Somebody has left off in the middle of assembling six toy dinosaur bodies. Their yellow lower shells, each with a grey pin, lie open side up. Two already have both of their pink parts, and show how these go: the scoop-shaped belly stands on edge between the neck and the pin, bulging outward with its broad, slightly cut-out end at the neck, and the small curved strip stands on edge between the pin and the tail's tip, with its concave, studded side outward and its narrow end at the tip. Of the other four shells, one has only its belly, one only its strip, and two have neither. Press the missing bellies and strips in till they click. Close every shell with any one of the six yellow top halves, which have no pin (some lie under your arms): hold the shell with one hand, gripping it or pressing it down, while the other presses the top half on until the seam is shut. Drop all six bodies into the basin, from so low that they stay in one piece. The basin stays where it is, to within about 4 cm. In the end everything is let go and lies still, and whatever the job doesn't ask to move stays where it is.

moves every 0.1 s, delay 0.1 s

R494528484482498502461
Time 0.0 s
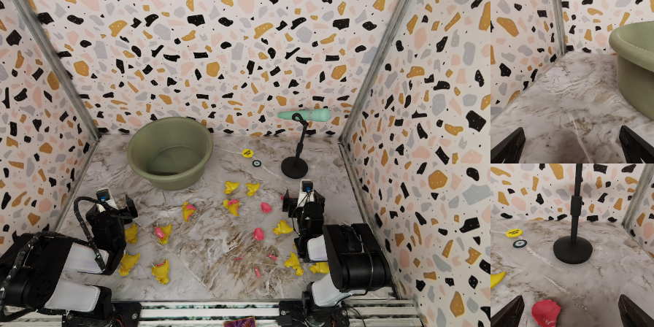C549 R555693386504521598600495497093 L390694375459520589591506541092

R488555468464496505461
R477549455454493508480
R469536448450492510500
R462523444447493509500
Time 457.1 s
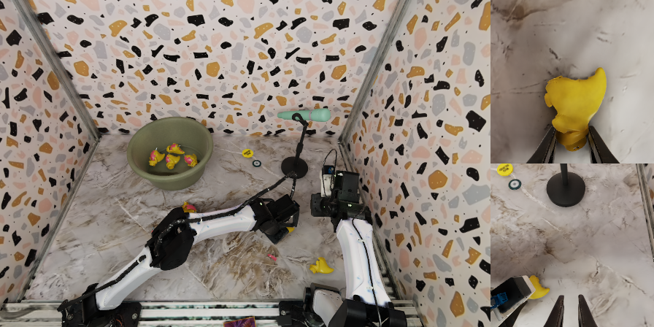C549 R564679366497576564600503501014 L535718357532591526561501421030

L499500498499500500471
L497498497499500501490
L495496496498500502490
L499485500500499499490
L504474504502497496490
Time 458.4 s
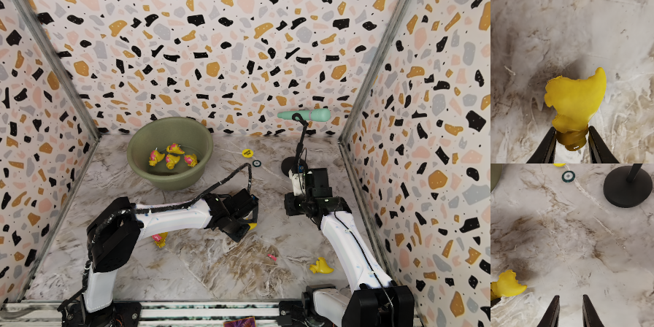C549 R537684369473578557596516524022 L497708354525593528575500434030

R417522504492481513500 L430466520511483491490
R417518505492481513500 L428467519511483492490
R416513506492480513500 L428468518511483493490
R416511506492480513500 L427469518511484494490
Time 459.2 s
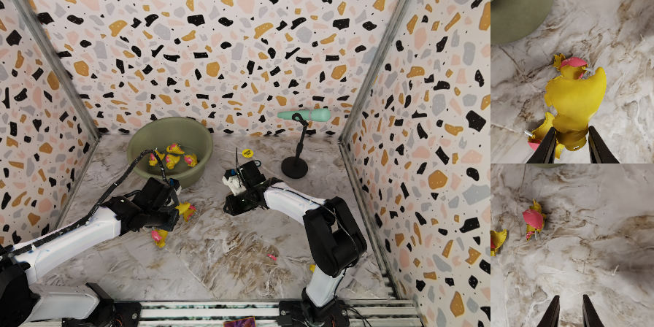C549 R484701371441579517573542554022 L442693358518586548594498467030

R443510501492486506500 L426474512509490498490
R459508498493490504500 L426474513510490499490
R480505494494494502500 L426474513510489500490
R491502493496496501500 L427475513510489501490
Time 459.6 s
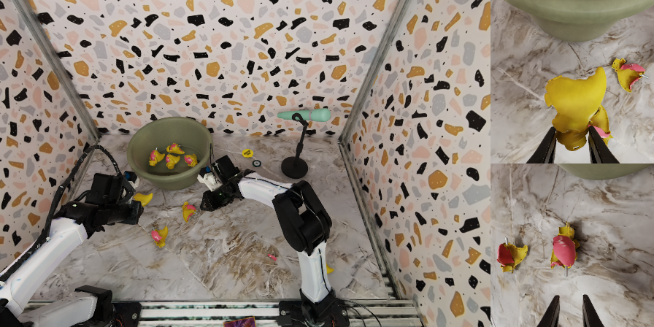C549 R466704374435576505563549561022 L414686361509582556599498487030

R497503492496497500500 L444477513509492502490
R499503492497498500500 L458477514509494502490
R498503493497498500500 L480477515509500502490
R498503493497498500500 L491477517509502502490
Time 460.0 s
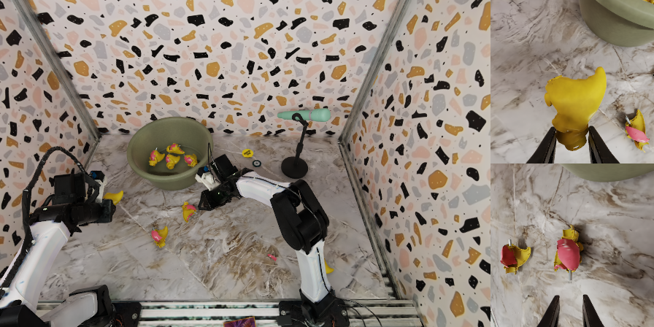C549 R465704374435576503562550561022 L395685360500581558600499502030

R499504494497498500500 L496478517508502502490
R499503495 L497478517508502501490
R499501498 L496478517508501501490
R499500499 L496479517508501501490
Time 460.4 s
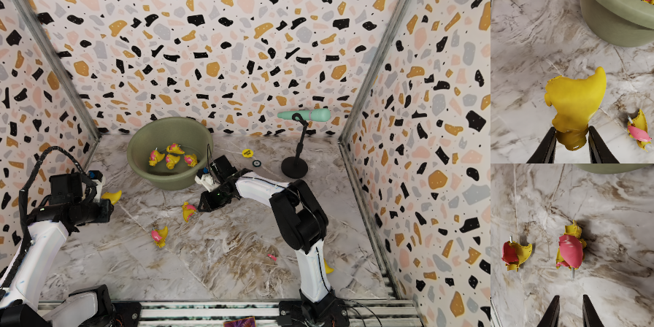C549 R465705372435576500561552560022 L395685360500581559600499501030

L496483515507500501490
L497489511506500501490
L498494507504500501490
L499496504
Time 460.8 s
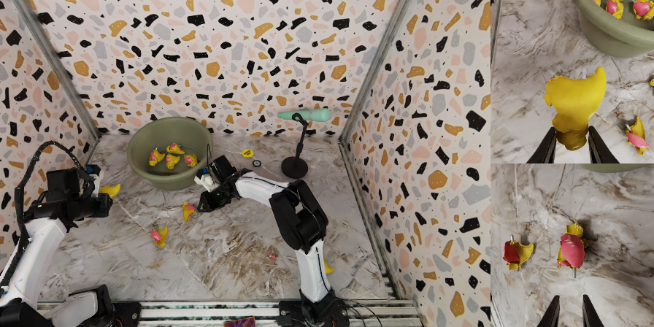C549 R464704372435576500561552560022 L394681364500578563600500500030

L499498502
hold
hold
hold
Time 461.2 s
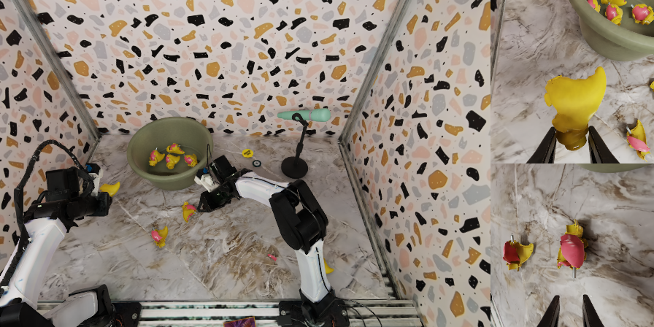C549 R464704372435576500561552560022 L394680365500577564600500500030

hold
R498503501502499501500
R495506501504498503500
R494515498503497502500
R494523493501497501500
R494524493
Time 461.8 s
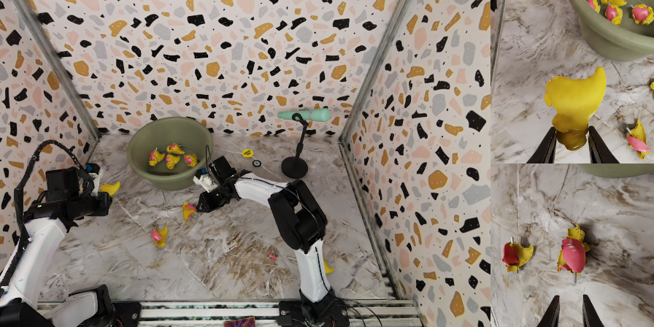C549 R463706372434575501559551562022 L394680365500577564600500500030

R493520496
R493513500
R493509501
R494506501
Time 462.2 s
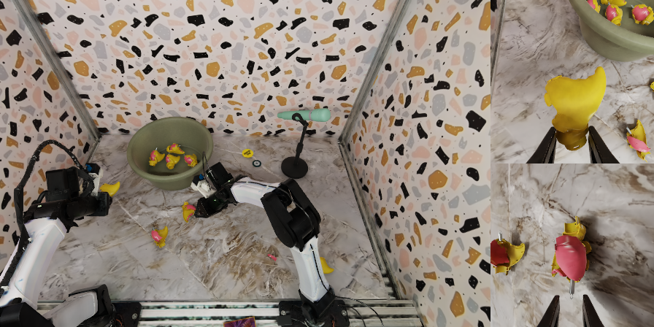C549 R461712371434575498558552563022 L394680365500577564600500500030

R495504501
R496502502
R498502502
R499501502
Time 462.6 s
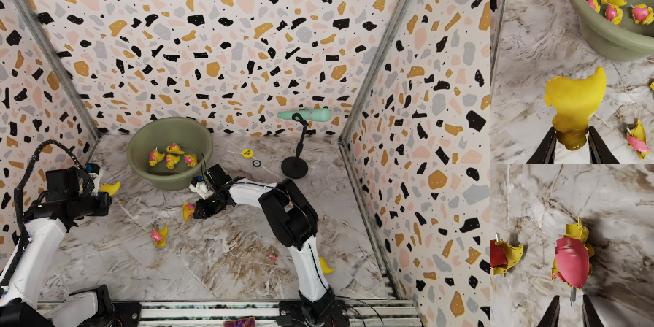C549 R460713371434575498557552564022 L394680365500577564600500500030

R499500502
R499500502
hold
hold
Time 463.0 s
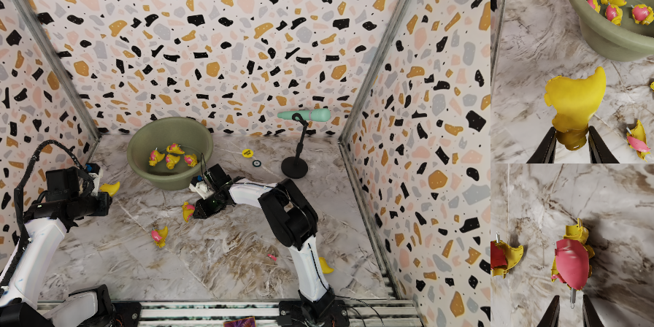C549 R459713371434575499557552564022 L394680365500577564600500500030

hold
hold
R501502500
R502502499
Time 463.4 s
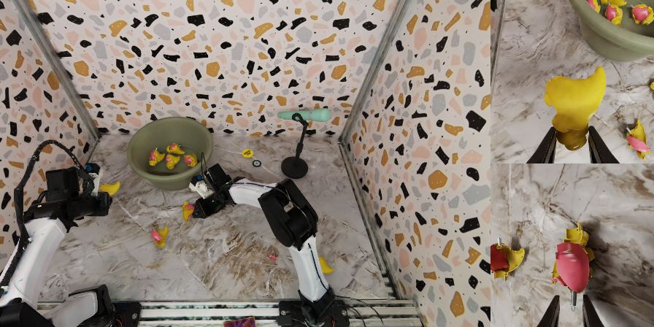C549 R459713371433574499557552563022 L394680365500577564600500500030

R502503499
R502502499
R502502499
hold
hold
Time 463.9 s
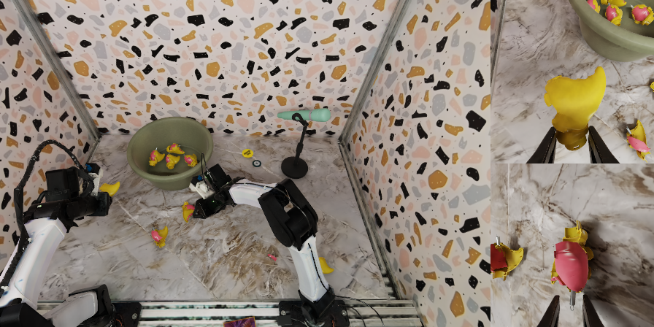C549 R459713371433575499558552563022 L394680365500577564600500500030

hold
R500500499
R500500499500500501478
R500500499500500501478
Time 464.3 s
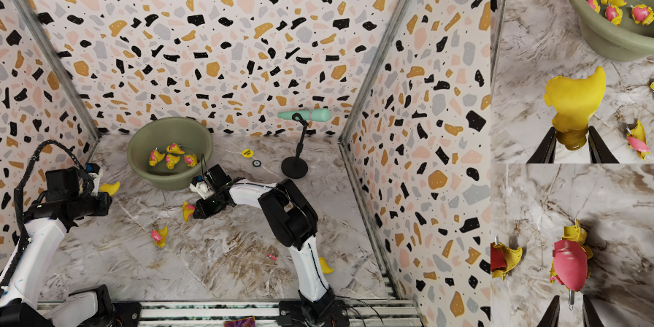C549 R459714371434575499558552563015 L394680365500577564600500500030

R500498500501500501493
R500498500
R500498500
R500498499
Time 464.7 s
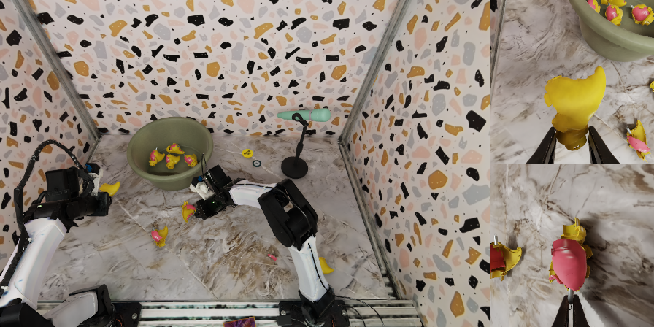C549 R459714371433574500558552563004 L394680365500577564600500500030

R503496496499499499497 L509502500500509504490
R506494493498498498497 L517504500500518508490
R512489486498494497497 L537510499500532514490
R518483479498489495497 L555516497500543517490
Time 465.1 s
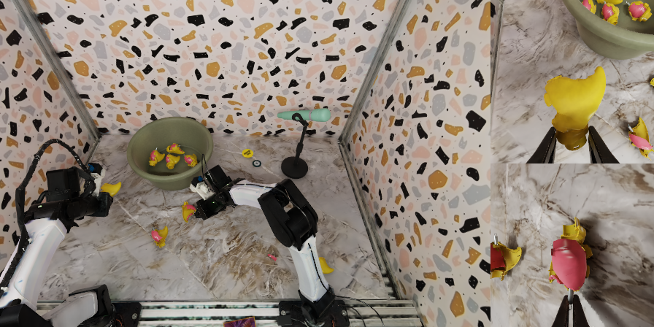C549 R460714371434575499558552563004 L396680365501576565600505492030

R524480476498478494497 L568522496501552519490
R526478475499467494497 L570522497503555519490
R525478483499456498497 L572522498505557519490
R526483489498450501497 L574523498506558519490
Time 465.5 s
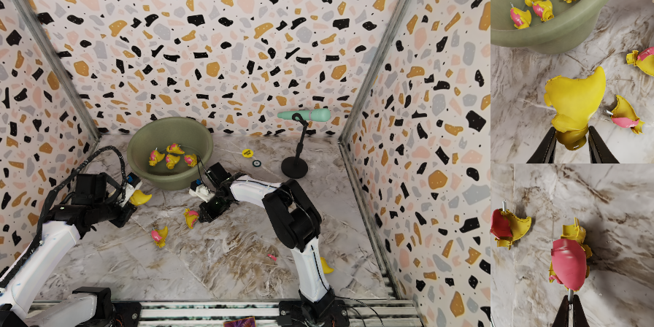C549 R464709365440579486547548574004 L416685362519579559580522445030

R525500494496452503497 L575524496507558517490
R525511492493455504497 L574524495508558516490
R521515489492466504497 L570524497509552513490
R516515489492476505497 L567523500509548510490
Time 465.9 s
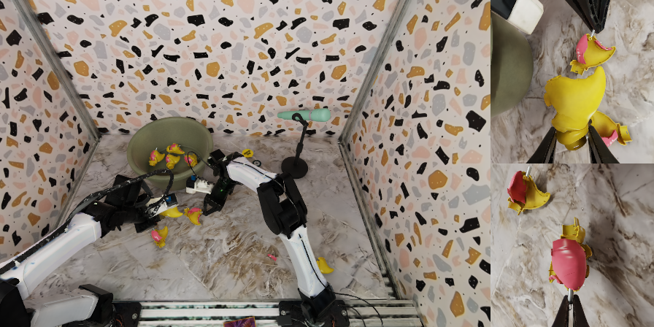C549 R468709369449579465511546588004 L438694359535582545531536412030

R513510485492486503497 L554520505507535506490
R509506487492492502497 L543518509505525503490
R507501490493496502497 L529512509504514500490
R505499492493498501497 L521509507502509498490
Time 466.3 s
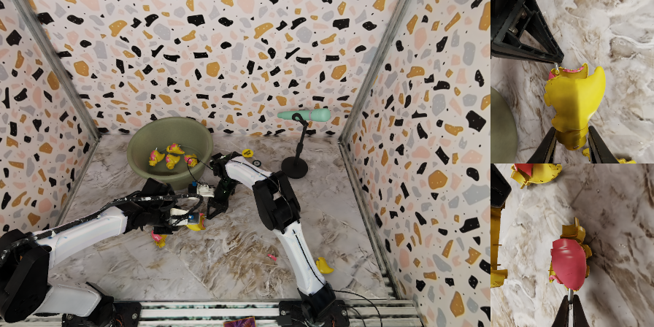C549 R471713367454577456496548588004 L452703359540585534496539408030

R505499493493499501497 L514504505502505497490
R505500494493500501497 L511502502501504497490
R505499494493500501497 L510501500500504497490
R505500494493500500497 L509502498499504498490
